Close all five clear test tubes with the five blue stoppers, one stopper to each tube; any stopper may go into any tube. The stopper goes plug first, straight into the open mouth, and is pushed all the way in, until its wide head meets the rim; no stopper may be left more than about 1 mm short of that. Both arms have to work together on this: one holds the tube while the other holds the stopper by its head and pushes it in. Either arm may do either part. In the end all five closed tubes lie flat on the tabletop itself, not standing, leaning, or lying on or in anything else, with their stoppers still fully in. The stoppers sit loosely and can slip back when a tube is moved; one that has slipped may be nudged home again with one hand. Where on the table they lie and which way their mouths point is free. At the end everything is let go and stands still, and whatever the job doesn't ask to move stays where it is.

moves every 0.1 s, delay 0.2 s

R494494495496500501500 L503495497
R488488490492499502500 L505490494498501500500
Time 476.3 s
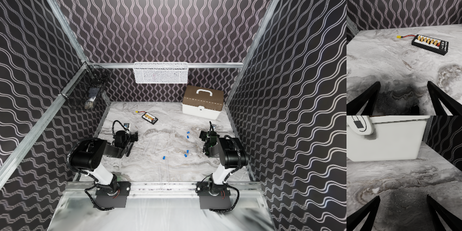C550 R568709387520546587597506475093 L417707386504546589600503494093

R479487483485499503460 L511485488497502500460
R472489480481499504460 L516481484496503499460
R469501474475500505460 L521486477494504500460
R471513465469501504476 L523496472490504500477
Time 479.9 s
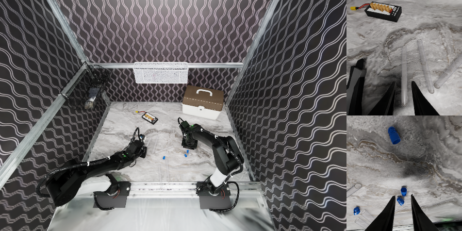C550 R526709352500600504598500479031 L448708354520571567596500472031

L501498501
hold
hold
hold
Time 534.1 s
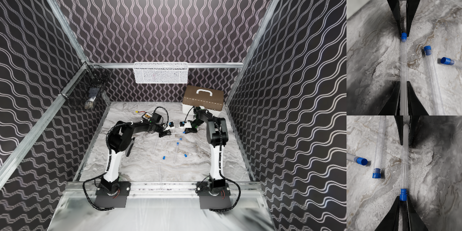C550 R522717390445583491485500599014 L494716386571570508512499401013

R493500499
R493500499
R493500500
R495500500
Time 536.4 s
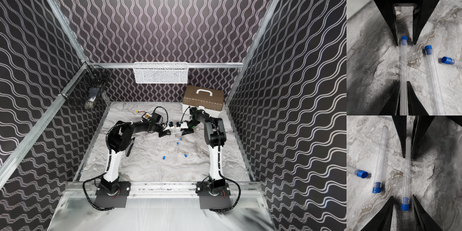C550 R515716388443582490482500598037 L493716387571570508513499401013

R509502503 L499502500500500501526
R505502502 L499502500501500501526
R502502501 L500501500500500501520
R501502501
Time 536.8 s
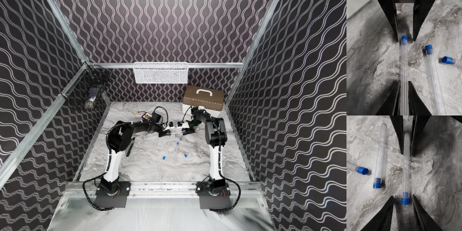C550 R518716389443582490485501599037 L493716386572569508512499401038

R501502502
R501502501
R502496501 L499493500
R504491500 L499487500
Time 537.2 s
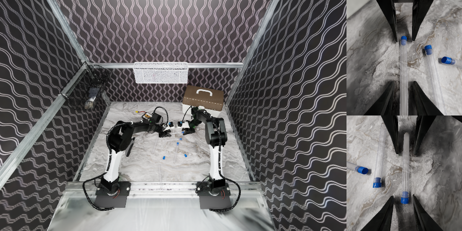C550 R518716389444582491485500599037 L493716386572569508512499401038

R506480500 L499476500
R509470500 L499465500
R508475499 L500466500
R506481498 L501467501503500498500
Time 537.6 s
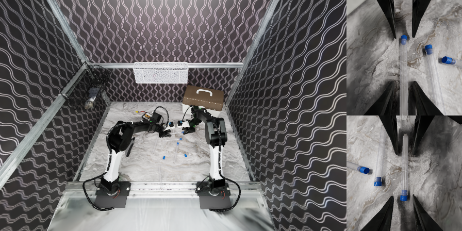C550 R519713390444582490486502599037 L493716386569572507513497401038

R503487496 L503467502504501496500
R501489497503498500500 L504467503505501495500
R501489499503498500500 L505467504505501495500
R501489500504498501500 L505467503505501495500
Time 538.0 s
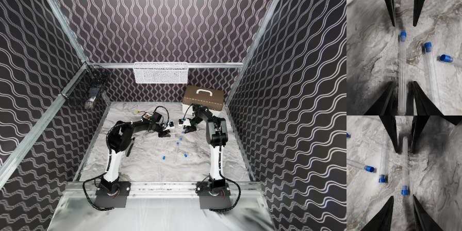C550 R520711390444582489486504599037 L492716386567574506514495401038

R500490500503498501500 L506468504506501494500
R500494500 L506473505506501494500
L505483504504501496500
L505494502501501497500
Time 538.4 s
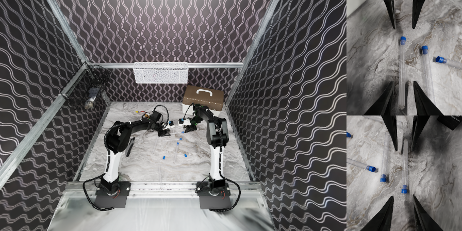C550 R520708390444583491485501599037 L492709386568573509514499401038

L503500501
L503500501
L502501501
L502502501
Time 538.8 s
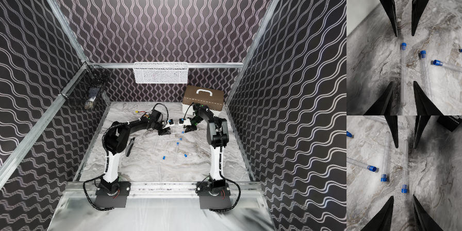C550 R521707390444583491484500599037 L493707386570571509513499401038

L501503501
L500504500
L499505500
L499506499
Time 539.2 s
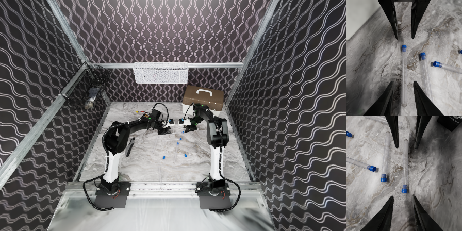C550 R521707390444583491484500599037 L493706387571570509513500401038

L499506499
L499506499
L499505499
L499504499
L500503499
hold
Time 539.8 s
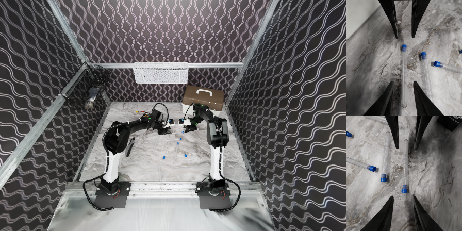C550 R521707390444583491484500599037 L493707387571570509513500401038

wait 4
R500499493500505499500 L495497496500495500500
R500497486500510499500 L492493492500490500500
R500495477500517498492 L485492485500483500492
R499489479504522498492 L482483485502477500492
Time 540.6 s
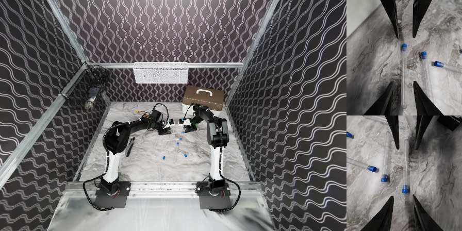C550 R521710386444582489487504599037 L492710385570571509515497401038

R499487481506526497500 L483475488506473498500
R498491483507528496500 L483475493507470498500
R498495485506529496500 L481480495507469498500
R500497486505530496500 L480483495506468498500
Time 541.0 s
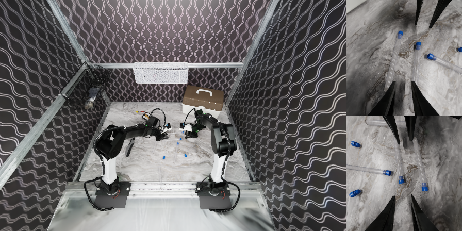C550 R521707373444583500509506599030 L486710376565573521535495407031

R501496487505531496500 L478484495506467498500
R501495487505531495500 L478483494506467498500
R501495487505532495500 L477482495506466498500
R502495486505532496500 L475483494506466498500
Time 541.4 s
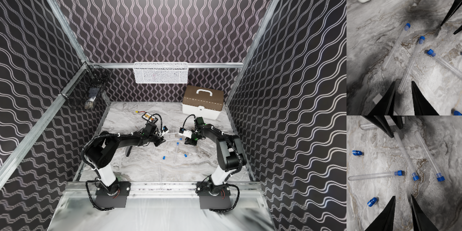C550 R521707360450586514537507593030 L480710368554574539561497421031

R504496485505533496500 L473484493506465498500
R505496485504534496500 L471486492506465498500
R505495486504534497500 L471487492505465498500
R505496489504532497500 L471488493505467498500
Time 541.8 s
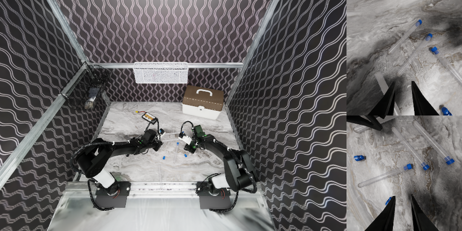C550 R521707350458587523557506582030 L476709363543574552578498438031

R506496495505527498500 L474489496505472498500
R507497498505524498500 L474492496504475500500
R507498498504522498500 L474494495503478500500
R506498497504520498500 L476495495503481501500
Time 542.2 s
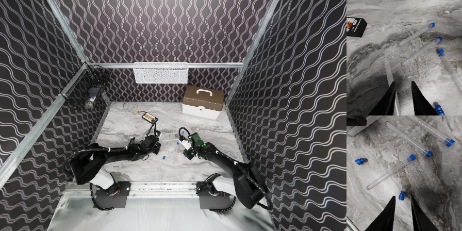C550 R521707344466588532574505567030 L472707359531572562590498458031

R506497498504517498500 L477495495503483501500
R506497502504514498500 L480495497503486501500
R506499503505513498500 L482496497503488501500
R505500503505512498500 L482497497504489502500
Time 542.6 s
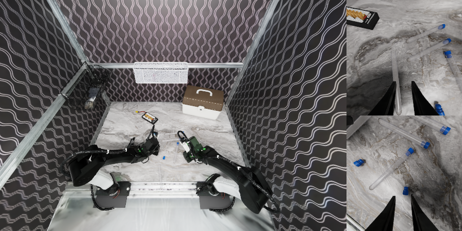C550 R521707340471589534582505558030 L469707357523573565595498469031

R504501501505511498500 L483498496504489502500
R504500503506510499500 L483498497504489502500
R503498506506509499500 L484497499503491501500
R503497508506507499500 L485496500503492502500
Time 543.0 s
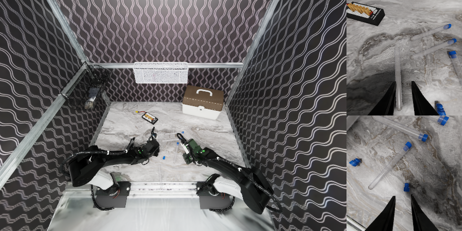C550 R521709337474590535585504552030 L467708356518572566597498476031

R502495510507505499500 L487496500503494502500
R502495510507504499500 L487495501504495502500
R501495510507503499500 L489495501504496502500
R501495510506503500500 L489495501504496502500
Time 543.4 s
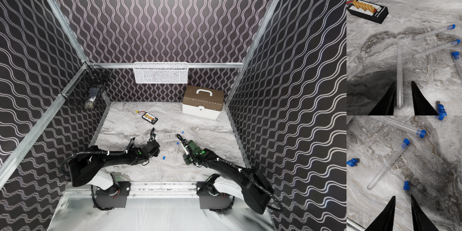C550 R522709337476590536587504549030 L466708355517573567598497479031

R500495509506503500500 L492494502503497501500
R500496508505502501500 L495495501502498501500
R499497505503501501500 L496498501
R499498503 L497501500
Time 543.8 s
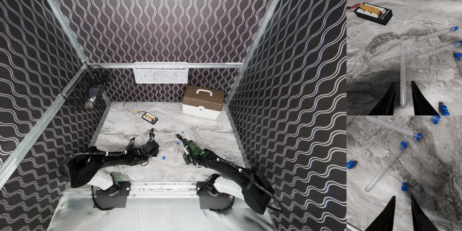C550 R522708339478589540588501547030 L464707356514571570598499481031

L499502499
hold
hold
hold
